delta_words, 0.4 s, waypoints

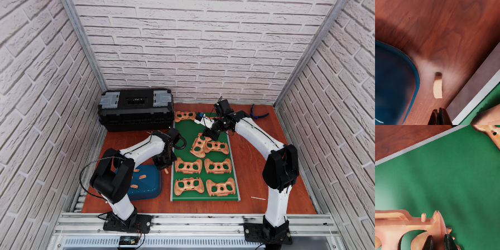R 119 752 516, -50 84 23, 41 -1 91, 12. L -77 839 370, 0 100 -1, 87 1 49, 0. Camera 900, 3 80 60, 100 -4 0

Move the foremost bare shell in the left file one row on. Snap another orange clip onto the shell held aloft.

R right 0 tipaway 0 close 12 L left 2 down 4 ccw 1
